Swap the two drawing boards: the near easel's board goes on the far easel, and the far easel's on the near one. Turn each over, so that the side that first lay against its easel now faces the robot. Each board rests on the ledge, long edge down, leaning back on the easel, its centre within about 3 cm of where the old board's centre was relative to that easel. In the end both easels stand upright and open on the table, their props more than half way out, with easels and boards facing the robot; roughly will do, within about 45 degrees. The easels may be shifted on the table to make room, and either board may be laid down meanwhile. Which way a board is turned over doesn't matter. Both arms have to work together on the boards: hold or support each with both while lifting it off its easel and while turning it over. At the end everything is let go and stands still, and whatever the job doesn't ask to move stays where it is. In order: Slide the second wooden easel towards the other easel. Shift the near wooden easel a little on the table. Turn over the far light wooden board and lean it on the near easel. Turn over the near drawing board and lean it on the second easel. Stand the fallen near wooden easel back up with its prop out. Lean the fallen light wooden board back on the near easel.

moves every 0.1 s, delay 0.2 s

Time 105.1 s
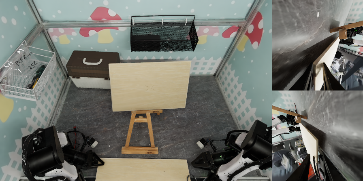C551 R569712304412548494548587491032 L457717307581558490558419506025

hold
hold
R497504501
R493507500
R490510500
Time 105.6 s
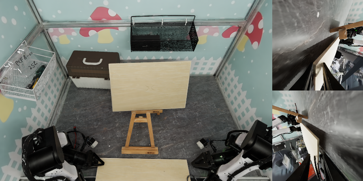C551 R569712304412547493547588491032 L457717307581558490558419506025

R490513503503500497500
R490512505504500497491
R489511507504501497491
R487510509505502497495
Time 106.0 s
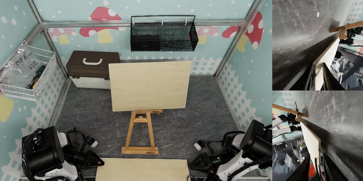C551 R564713302411545491546588489028 L457717307581558490558419506025

R485509509505502497500
R487508510505503497500
R489506511504504499500
R493501512505504502500 L501497500502500498500
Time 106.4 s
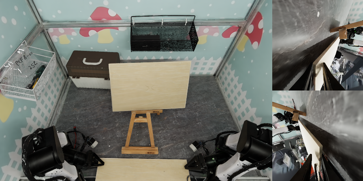C551 R560715301413548489549587491024 L457717307581558490559419506025

R495497511506503504500 L503495501504500496500
R496492510509502506500 L505491501507500493500
R495488509511501509500 L506487501510499491500
R495486508511500509500 L507486501510499491500
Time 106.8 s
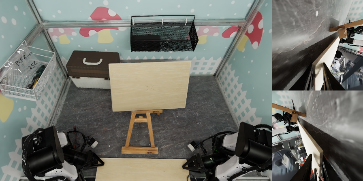C551 R558716302412548491548587492024 L457717306582557490557418503025

R495486506510500509500 L508486501510499491500
R496488506507500507500 L507489502508499493500
R497491506505501506500 L505492503505498494500
R498493506503502505500 L504494503504497495500
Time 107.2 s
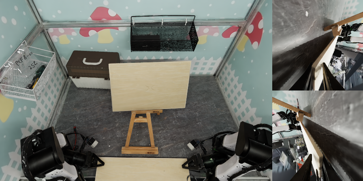C551 R557714302410543493543590500024 L458714306585553493552415496025

R498493506503502504500 L503495504503497496500
R498494506502502503500 L503496504502497496500
R499494506502502503500 L503496504502497497500
R499495506502502503500 L502497504502497497500
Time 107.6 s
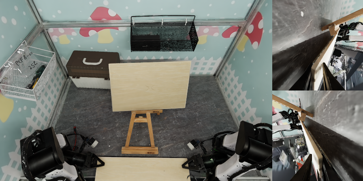C551 R557713303409542493542591502024 L458713306586551494551414495025

R499496504501502502500 L502498504501497498500
R499497502 L502498503
R499497500 L501499503
R498498500 L501499502
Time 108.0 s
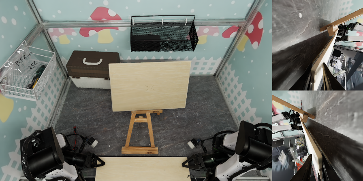C551 R557712304409541495541591504024 L459713306586550495550413494025

R498498499 L501499502
R499498499 L501500502
hold
R499499498
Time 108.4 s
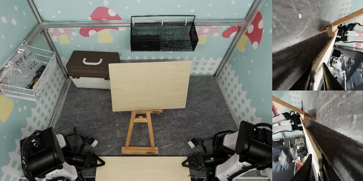C551 R557712304409540496540591504024 L459712306587550496549413494026

R499499498499500501493 L500500502500499500493
R499499498499500501493 L500500501500499500493
R499500498499500500487 L500500501500499500493
R500500497499499500488
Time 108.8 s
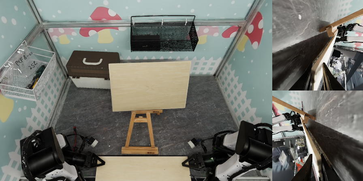C551 R557712305408540497540592504021 L459713307587549497549413493025

R500501497498499500489 L501498496497500500490
R500502496497499499493 L501497496496501499490
R500502496496499499493 L501497496496501499490
R500502496496499499493 L501497496496501499490
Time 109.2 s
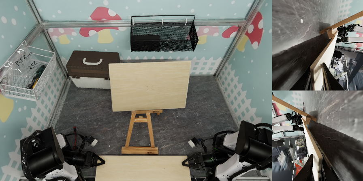C551 R557711305408539498539592506018 L459713308587550499550414492024

R500502495496499499490 L501497496496501499490
R500502496496499499490 L501497496496501499490
R500502496496499499490 L501497496496501499490
R500502496496499499490 L501497496496500499490
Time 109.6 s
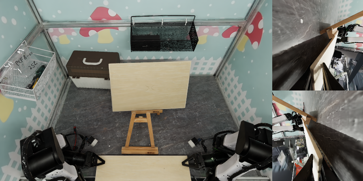C551 R557711305408539498539592506018 L459713308587550499550414492024

R500502496496499499490 L501497496496500499490
R500502496496499499490 L501497496496501499490
R500502496496499499490 L501497495496501499490
R500497497494499499490 L501493497494501498490
R500493498492498500490 L501489497492502497490
R501485501487498502490 L501480500488502494490
R501479504483498503490 L501474502484502492490
R501477505479499504490 L502471503479500490490
R501478506476501504490 L502471503476498490490
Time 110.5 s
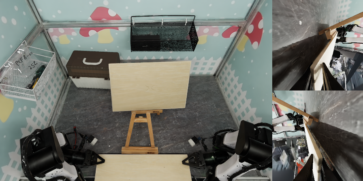C551 R557707307407536496536593502017 L459710310588547496546412496023

R502481506474504503490 L503473503474495491490
R502483507473507502490 L503474504473492492490
R502485509472509501490 L503475506473489493490
R501486511472511501490 L503476507472487494490
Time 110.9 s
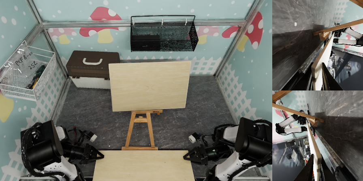C551 R557701309405529492530594485015 L459704312591540491540409513021

R501487513472513500490 L503478508472486495490
R500488514472515499490 L502479508472485496490
R500490514473515498490 L502480508473484498490
R500491513474515496490 L502481507473484499490
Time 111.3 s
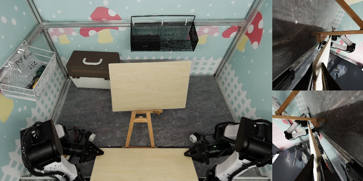C551 R557697312404526495526589462014 L459700315593536495535413535018

R500493510473513495490 L503483505473485500490
R500496505473511495490 L502485507474485500490
R500499502472509494490 L502487507474485500490
R499500503473509494490 L504487505473486499490
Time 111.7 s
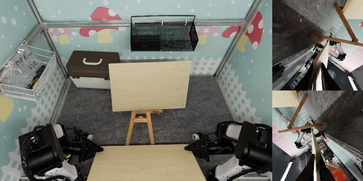C551 R558693317404527505519578441012 L459697318592538501531423556017

R500503501474507494490 L504490500474489500491
R500506499475505493490 L504493498475492501492
R501509498476503491494 L504495496475494502492
R501510497477501490495 L503497495476496503493
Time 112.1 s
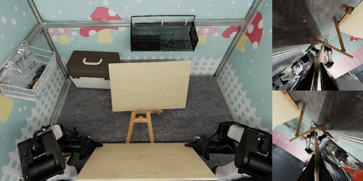C551 R558690320405526514505561421008 L459694321592537511515440578012

R502511498477501490495 L504499494477497503493
R502512499478502489492 L504500492477498504494
R503513500478502489492 L504501492478499505495
R502512500477502488493 L503500493478499505495
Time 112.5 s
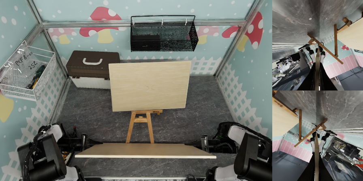C551 R558689320406530514500541409008 L459693323591539512505460591008

R503513502477501488493 L503501494477500505493
R503513503477500487493 L503501495477500505493
R503513504477500487493 L503501498476499505493
R503513505477500487493 L502501500476499505493
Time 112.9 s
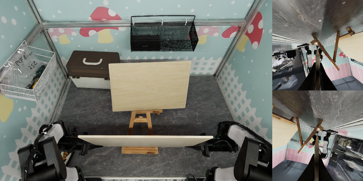C551 R558690321408538509498520402008 L459694323589545507502480598008

R503513507476500487493 L502502503476499505493
R503514508476499487493 L501502505476499505493
R502514510478498488493 L501502508478499505493
R502514510482498489493 L500501509482500504493
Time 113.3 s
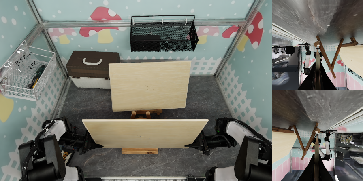C551 R558692322411545499498494400008 L459696324586552495502506600008

R503514509485498490493 L500500509484500504493
R503513507488498490493 L501499508488500503493
R503512507490497490493 L501499509489500502493
R503512508490497490493 L500499509490500502493
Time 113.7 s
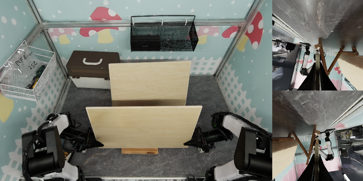C551 R558694325412547492498480402008 L459697326584553488501520598008

R503511507492497491493 L500498509492500501493
R503511504495497492493 L501497506494500501493
R504510502497497492493 L501495504497500501493
R504509501498497492493 L501495503
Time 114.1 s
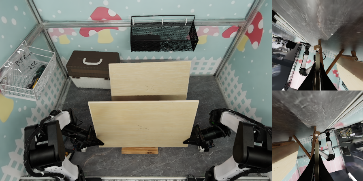C551 R558694327413547488498472404008 L459699327583554484501527596008

R504509501499497493493 L501495503
R503508502499497493493 L501495504
R503508502499497493493 L501495504
R503508502499497493493 L501495504
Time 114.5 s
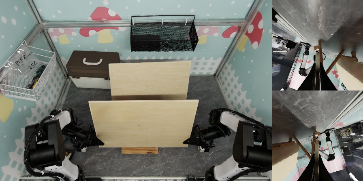C551 R558695326413548488498471404008 L459699327582554483501528596008

R503508502500497493493 L501495504
R503511502499497493493 L501496504498500500493
R504513502498497494493 L501498504
R504518503497497494493 L501502504496500501493
R504522503497497495493 L501505505496500501493
R504520503498497494493 L501504506
R504520503500497494493 L501504507499500501493
R504520503500497495493 L501504507499500501493
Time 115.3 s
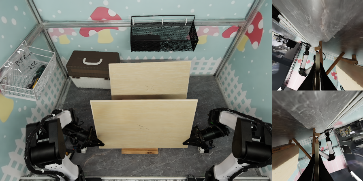C551 R558697326413546485498465406008 L459700327582554480500534594008

R504521503500497495493 L501505506
R504521502500497495493 L501505506
R504520502500497495493 L501504506500501501493
R504520502500497495493 L502505506499501501493
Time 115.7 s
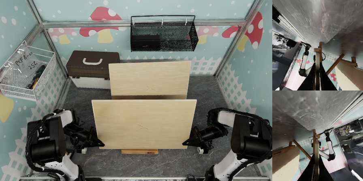C551 R558700326412545483499463407008 L459702327581554479500536593008

R504518502501497495493 L502504506
R504515502502497494493 L502503506
R504514502502497494493 L501503506
R504514501502497494493 L501503506
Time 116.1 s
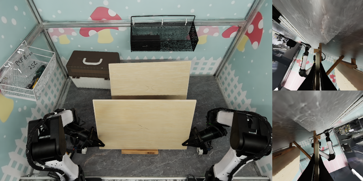C551 R558701326412544483499462408008 L459702327581555478500538593008

R503514501502497494493 L501503506
R503514501502497494493 L501503506
R504514501502497494493 L501503506
R504514501502497494493 L501503506
R504511502502497494526 L501502505502500500526
R503507502502497494526 L502501504502500500526
R504507503503496494520 L501502504501501500520
R504508504505496494500 L499503500
R513507506507498493500 L490500501501501502500
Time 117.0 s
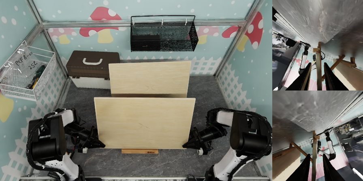C551 R558701326412544481498458409032 L460702328582553480499537593033

R521505508509499493500 L484497501502500503500
R529503509511500492508 L477494502503499504508
R533502510513500491508 L475492501503500504508
R531503508513498490505 L476492498502502505500
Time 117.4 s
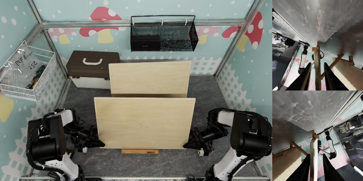C551 R560699326411543485495456410036 L458701330583553484495535594036

R527504505512496490500 L480493495501503505500
R524505504511495490500 L483494493501504505500
R521507503511495490500 L485495492500504504500
R520507503510495489500 L486495493500504504500
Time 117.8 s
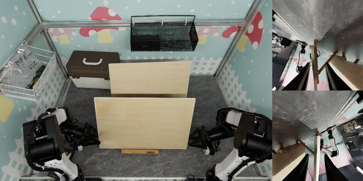C551 R567697328411544491489460409040 L453699332583554489491532594040

R519507504510495489500 L486495493501504505500
R520507505510495489500 L487496493500504505500
R520508505510495490500 L487496493500504505500
R518509504510494490500 L489496493500504504500
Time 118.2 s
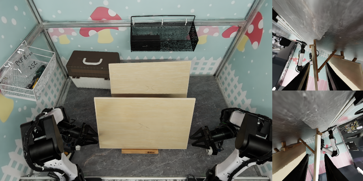C551 R569696328411546493487461409040 L450698332583555491490532594040

R515510503509494490500 L491497493500504504500
R513510503508493490500 L493498492500505504500
R512510503508494490500 L493499492500505504500
R512510503508494491500 L493499492500505504500
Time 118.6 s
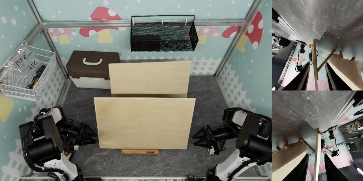C551 R571696328411546494486462408040 L449698333583555491489531594040

R512511503508494491500 L493499493500505504500
R511510504508495491500 L495499494500504504500
R508509504507496493500 L497499495500503503500
R505507503505497495500 L498499497
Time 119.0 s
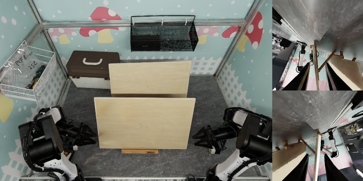C551 R572697328413550493488465407040 L448697332582557489491531595040

R503505502503499497500
R501503502
hold
hold
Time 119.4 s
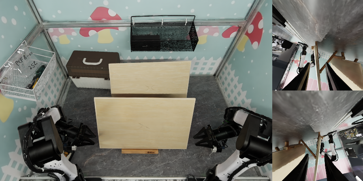C551 R574699329416554493489470405040 L447697331580558487493531595040

hold
hold
hold
hold
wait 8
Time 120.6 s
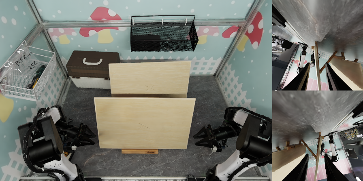C551 R574699329416554494488471405040 L447697331580558487493531595040

done
